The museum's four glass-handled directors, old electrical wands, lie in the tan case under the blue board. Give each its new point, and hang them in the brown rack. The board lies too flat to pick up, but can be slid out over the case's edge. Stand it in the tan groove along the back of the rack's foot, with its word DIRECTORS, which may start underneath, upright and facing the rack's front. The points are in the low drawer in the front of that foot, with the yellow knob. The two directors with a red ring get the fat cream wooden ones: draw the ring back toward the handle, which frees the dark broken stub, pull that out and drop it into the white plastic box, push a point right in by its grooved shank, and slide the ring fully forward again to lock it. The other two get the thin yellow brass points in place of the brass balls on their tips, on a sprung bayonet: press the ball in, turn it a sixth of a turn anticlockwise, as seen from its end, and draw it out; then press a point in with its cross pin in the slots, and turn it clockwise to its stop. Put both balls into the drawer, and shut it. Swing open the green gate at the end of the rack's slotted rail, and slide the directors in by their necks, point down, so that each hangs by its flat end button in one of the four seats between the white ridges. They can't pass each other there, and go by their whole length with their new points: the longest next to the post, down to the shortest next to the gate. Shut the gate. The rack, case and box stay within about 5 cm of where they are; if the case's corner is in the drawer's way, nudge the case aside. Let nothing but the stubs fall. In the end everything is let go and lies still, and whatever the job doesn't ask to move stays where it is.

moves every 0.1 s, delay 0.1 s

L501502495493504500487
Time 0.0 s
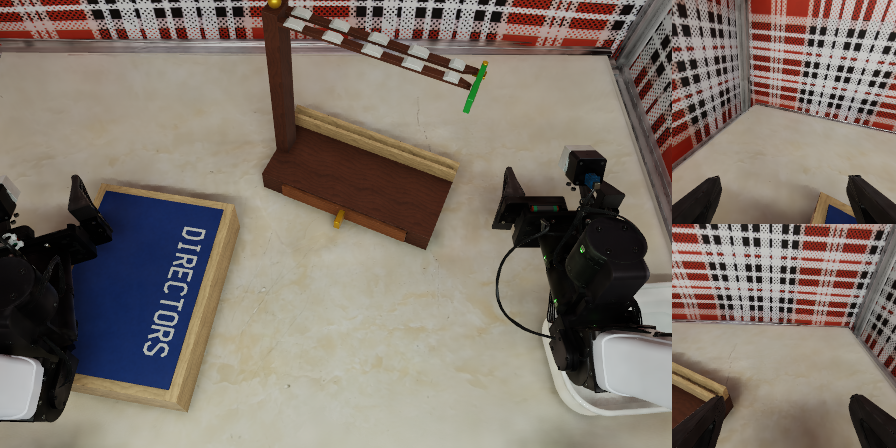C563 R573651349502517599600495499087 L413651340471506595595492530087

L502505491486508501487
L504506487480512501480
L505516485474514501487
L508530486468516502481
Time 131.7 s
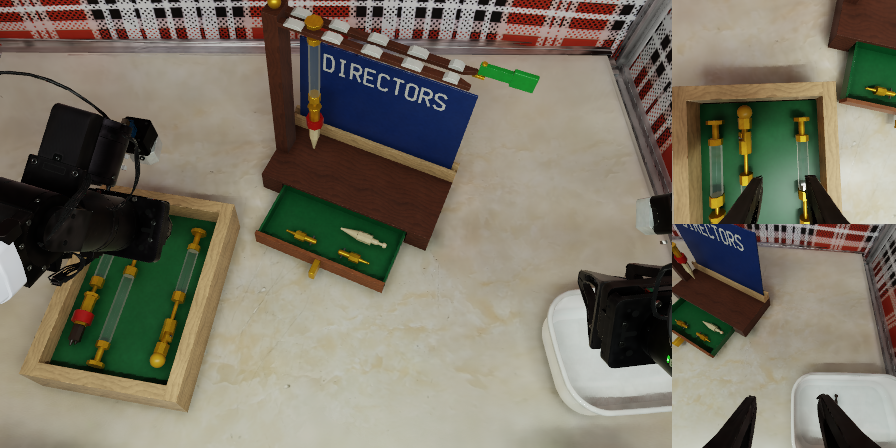C563 R571626302492565575599498511043 L447657327510593536598497480028

L474512470479499507500
L478510473483500506500
L481509476485500505500
L480509479486499505500
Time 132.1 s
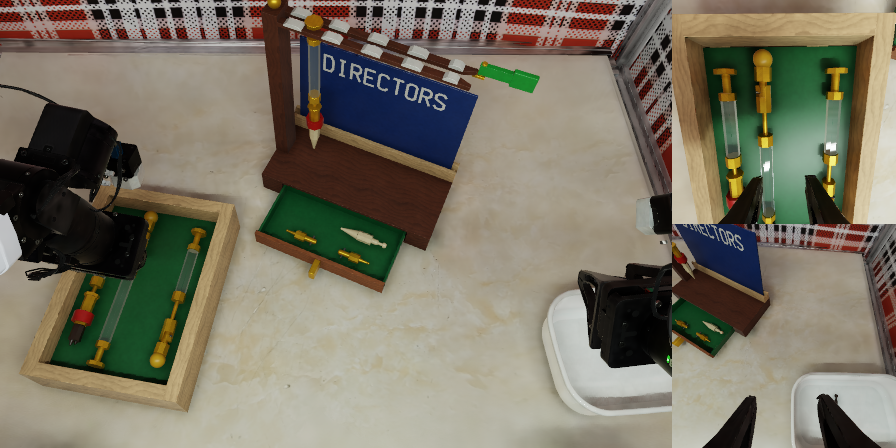C563 R571626302492565575599498511043 L440661319504598518598499482028

L484506484489499504500
L488506488493500503500
L491505491495500502500
L493507493496500502500
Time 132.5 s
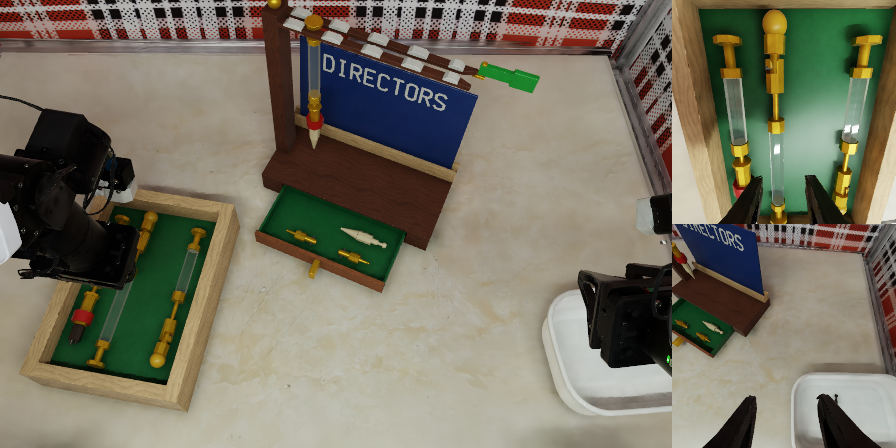C563 R571626302492565575599498511043 L437664317503599511598499482028

L493510493496499502500
L493511493496499502500
L493512492496499502500
L493512492496499502500
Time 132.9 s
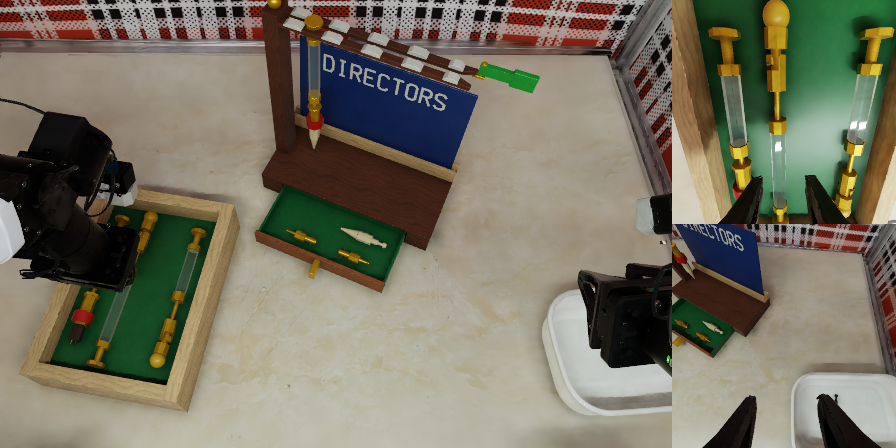C563 R571626302492565575599498511043 L437666317502600508598499482028

L493509493497499502500
L493506493497499502500
L494504494
L494504493
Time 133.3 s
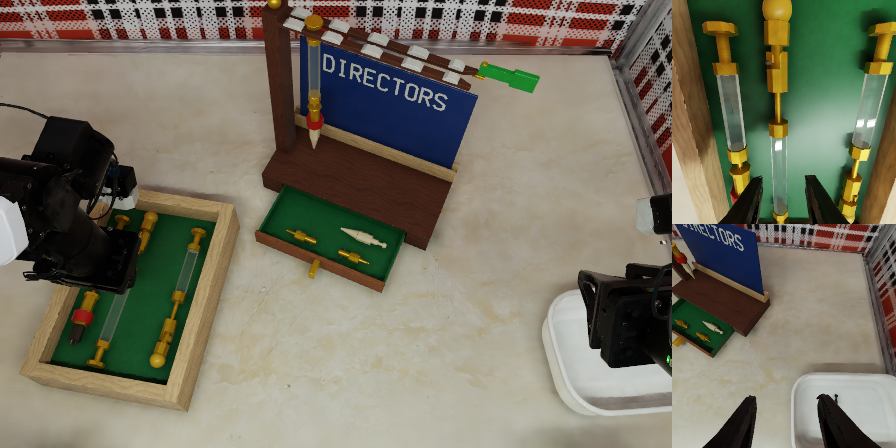C563 R571626302492565575599498511043 L437667317502600508598499482028

L494504493
L494503493
L495503494
L496502495
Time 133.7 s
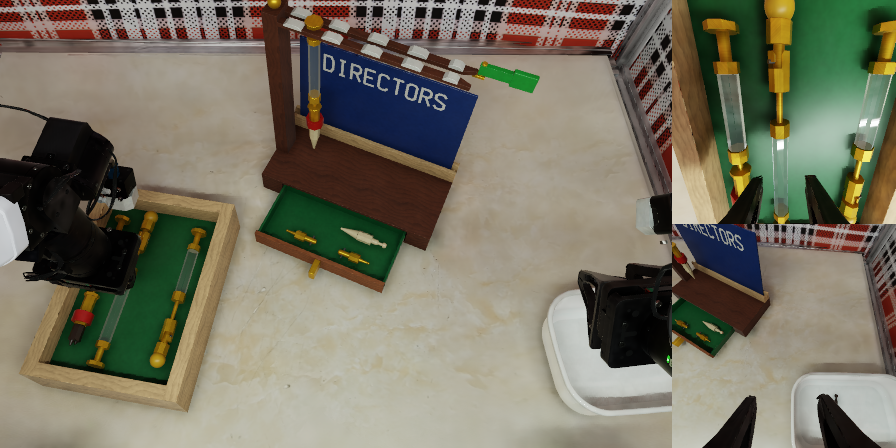C563 R571626302492565575599498511043 L436668316502600507598499483028

L497501496
L497500496
L498499497
L499499498
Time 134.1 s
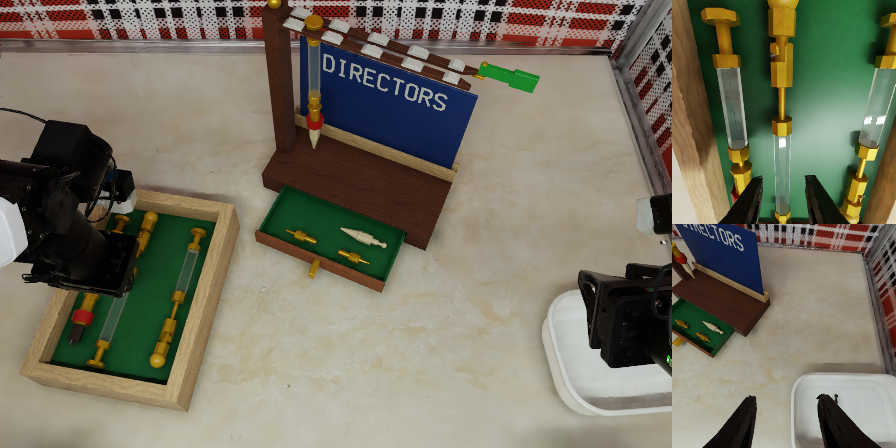C563 R571626302492565575599498511043 L436669315501600506598500483028

hold
hold
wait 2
L500506501501500500495
L500512501501500499495
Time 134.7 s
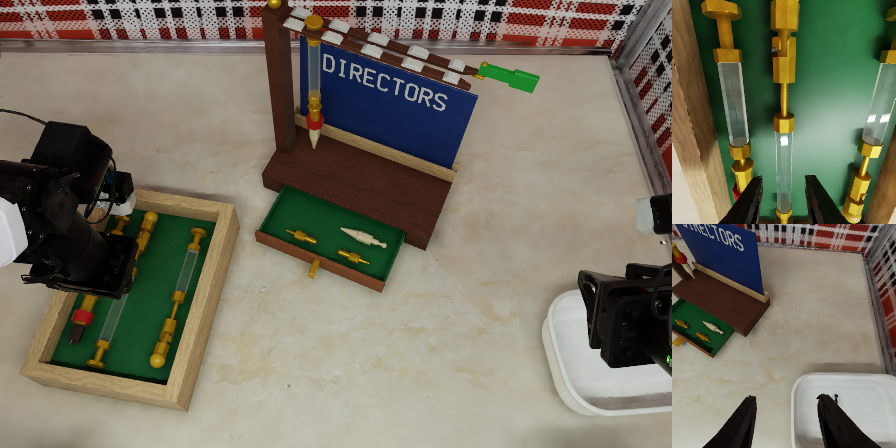C563 R571626302492565575599498511043 L435669315501600505598500483027

L500515502
L501513505
L502511508503501499500
L502512508
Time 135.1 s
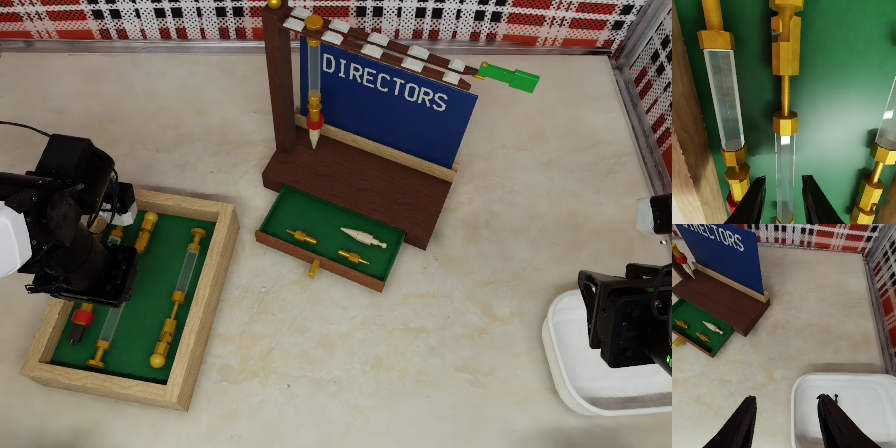C563 R571626302492565575599498511043 L435673314501600505598500483024

L502512508
L502512507
L502512507
L502511506
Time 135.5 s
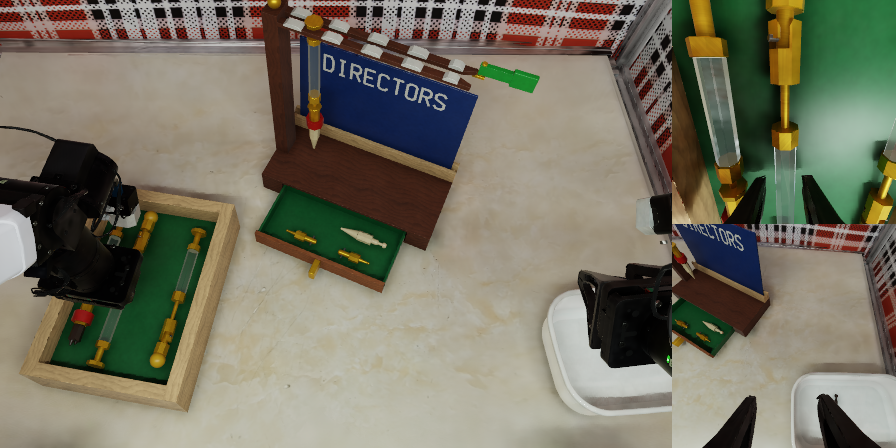C563 R571626302492565575599498511043 L435675314501600506598500482024

L502509505
L502506505
L502504505
L501503504
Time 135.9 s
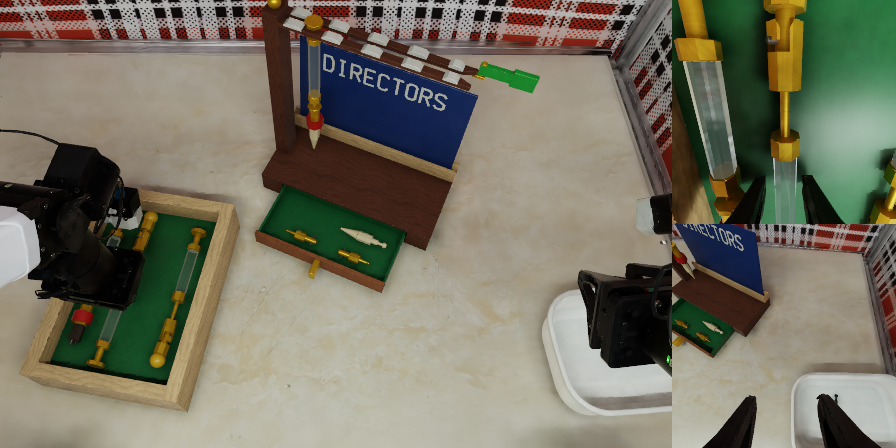C563 R571626302492565575599498511043 L435677315501600506598500482024

L501504503
L501504503
L501503503
L501502502
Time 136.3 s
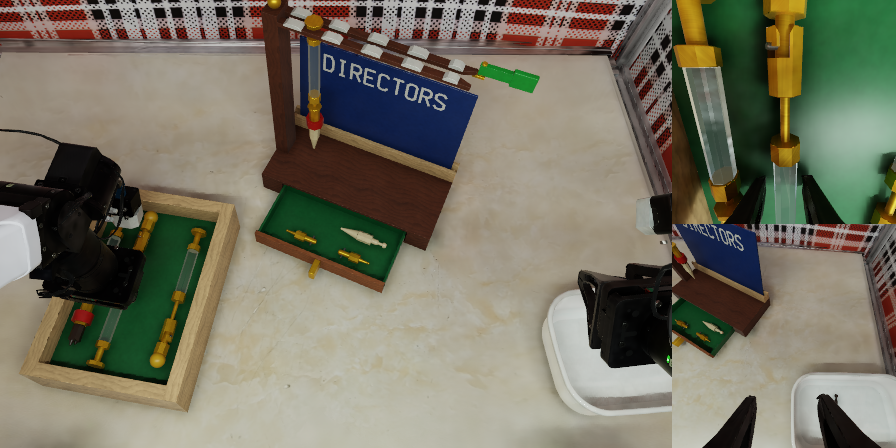C563 R571626302492565575599498511043 L435677315501600506598500482024

hold
hold
hold
hold
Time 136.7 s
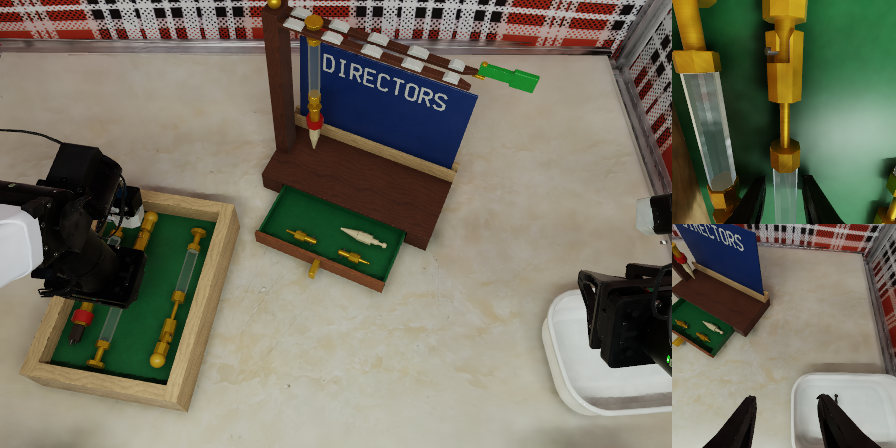C563 R571626302492565575599498511043 L435678316501600507598500482024

hold
R493500499504493498500 L500500500500499500477
R487500499508486496500 L500500500500500500477
R482499498512480495500 L500500500500500500488
R479496499515477494500 L500500500500500500488
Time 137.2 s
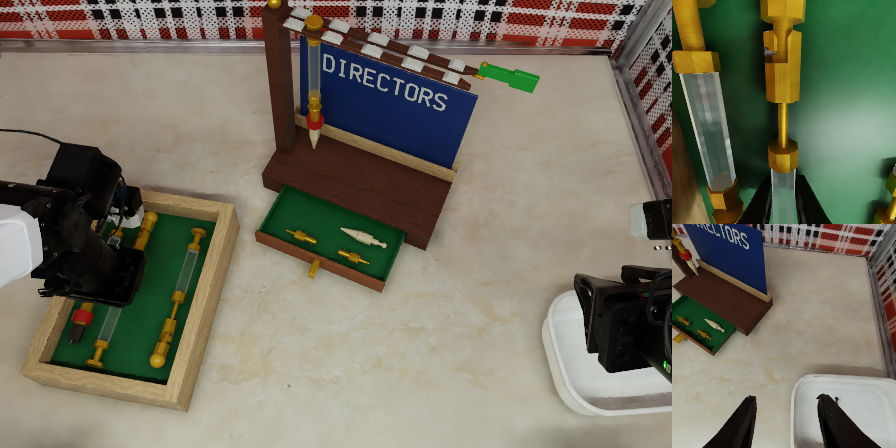C563 R569628301488563577598495519043 L435678316501600507598500482014

R476493500516475494500 L500488500500500500488
R476493501517474494500 L500477500
R476492501517475494500 L506464499500500498490
R476492500517475494500 L511452501501501496490
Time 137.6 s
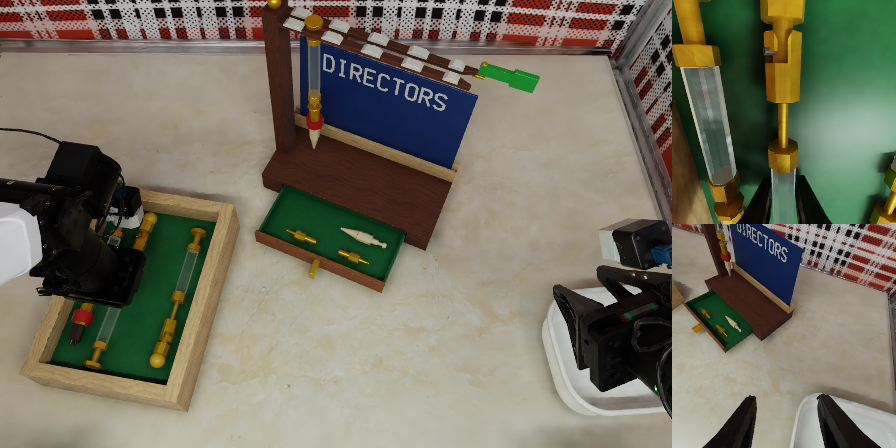C563 R564628301474554580591487538043 L435675315501600504598500482014

R478491499514479495500 L512456501502501496490
R480491499513481496500 L524463498501501492490
R482491499513482496500 L537472493499503488490
R483493498513482496500 L547474492498504484490
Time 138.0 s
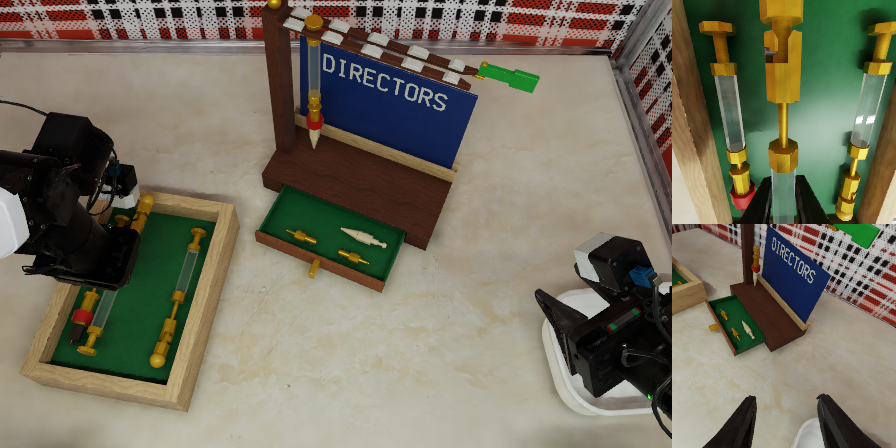C563 R559628301462548580583480551043 L438667316504600505598497481014

R486494498511486497500 L539477496499502486490
R485493497511485497500 L540477498500501485490
R484493497511484497500 L543477497499501484490
R484494497512483497500 L550476496498503482490
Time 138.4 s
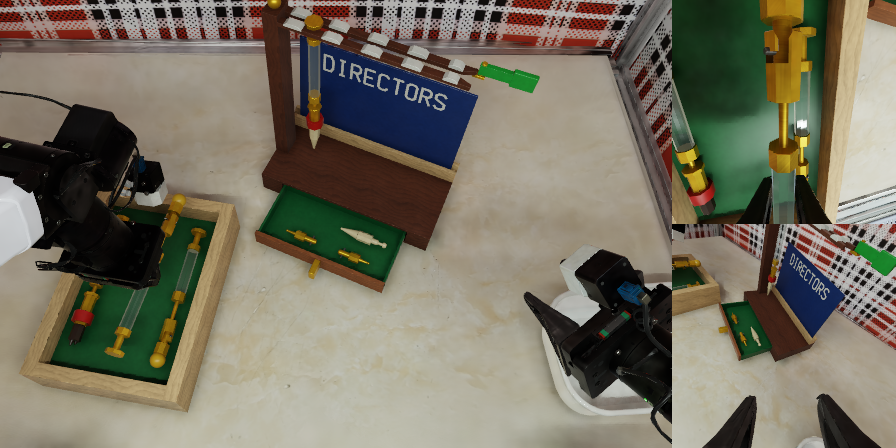C563 R555627300453542578575472560043 L450662314517598502596483478014

R486495497510486498500 L542479498499502485490
R485496496510485497500 L542479498497501484490
R483494496511483497500 L544478497495500484490
R483495496512483497500 L549476497494501483490
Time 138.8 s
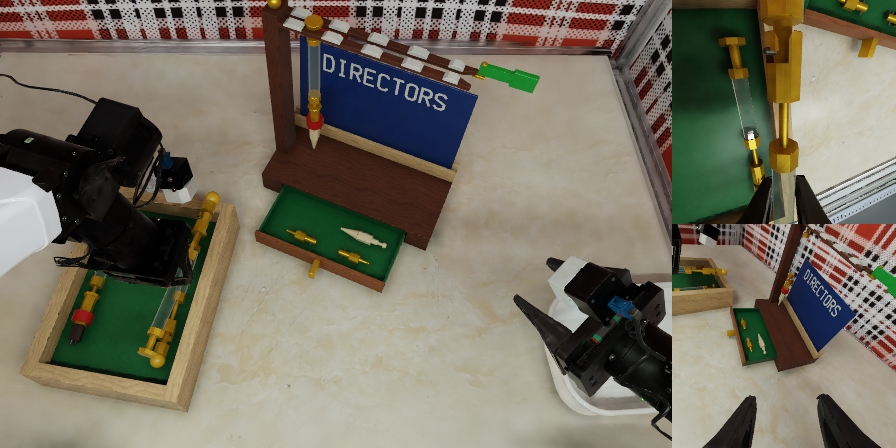C563 R552627300444537574565465567043 L461659314529596498593471477014

R483496496512482496500 L553474495492501481490
R482498496512480496500 L553473492490500481490
R483497497511482496500 L548475492490499483490
R482499497511481496500 L549473490488499483490
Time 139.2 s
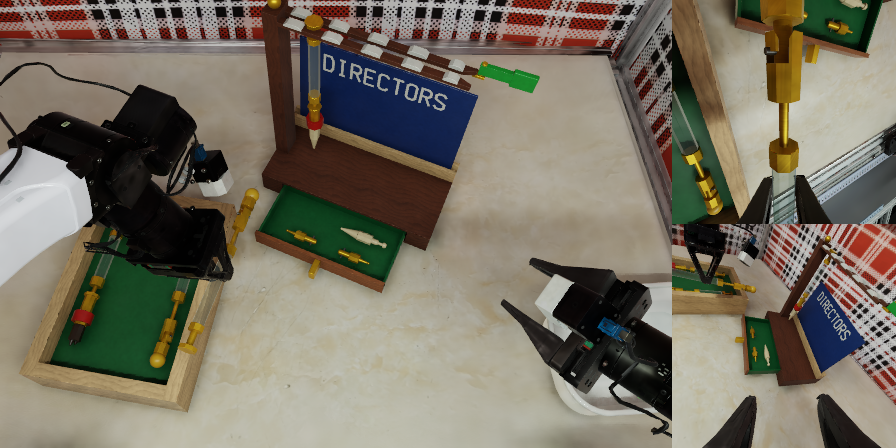C563 R548626300434532568553456572043 L475655313542590491588457479014

R481498495512480496500 L550472489486498482490
R483498495511482497500 L544474490487498484490
R482499494512480497500 L546473488485498483490
R480499494513479496500 L548471487483498483490
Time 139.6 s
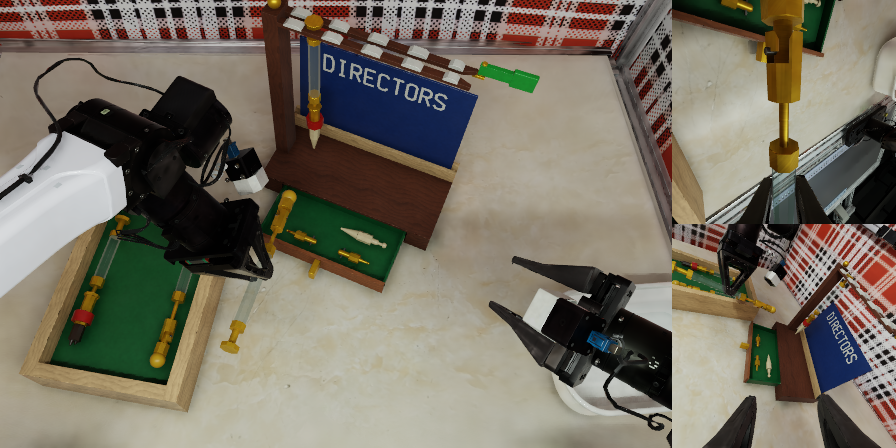C563 R544626299426529561540447574043 L486652311552583481582445487014

R482500494511481497500 L542472489485498485490
R481499493511480496500 L544471487483498484490
R481499493512479496500 L545469486480497483490
R484499493510482497500 L540471487483498485490
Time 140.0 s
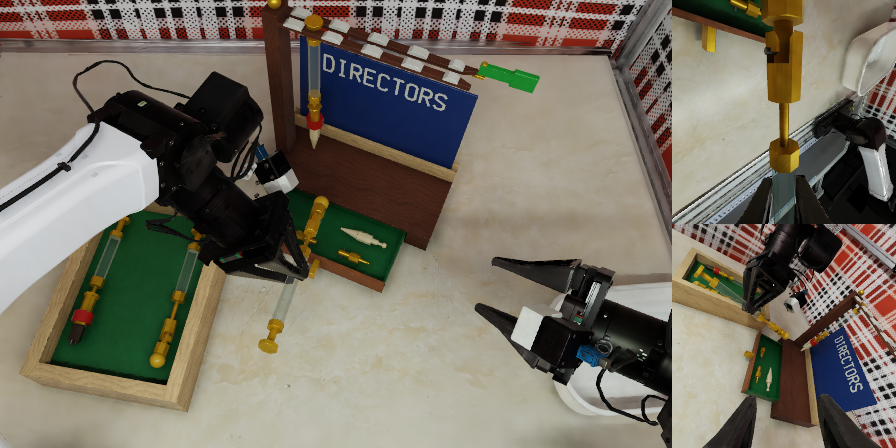C563 R540626299418527551526439575043 L496648310560575473577437496014

R484497492512481497500 L543470486482498484490
R482494491514480497500 L546467486481498483490
R484493492512482497500 L541468489484499484490
R484492493512482497500 L543467490483499483490
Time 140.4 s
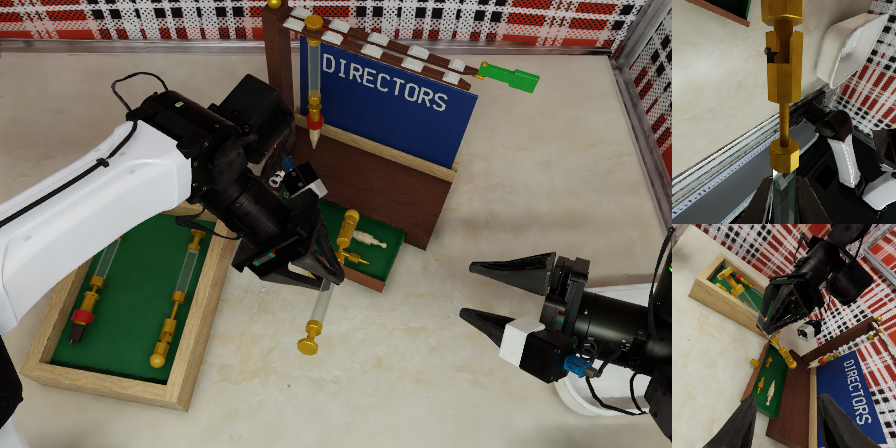C563 R535629298411527537509432572043 L508645306568562462570430512014

R485490493513483498500 L541467490483499483490
R484492491512483498500 L540467490484499484490
R482494491512482498500 L531470491488500486490
R480494492512481498500 L521472494493501488490
